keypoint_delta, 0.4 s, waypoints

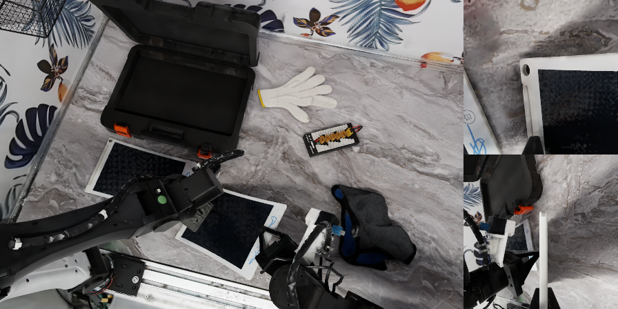R 63 593 47, -39 62 68, 55 75 -36, 5. L -89 720 123, 15 97 19, 82 -2 -57, 0. Camera 752, 0 94 33, 100 0 0

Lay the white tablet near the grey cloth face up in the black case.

R514483482497495501493488508 L410487525506498505508498506
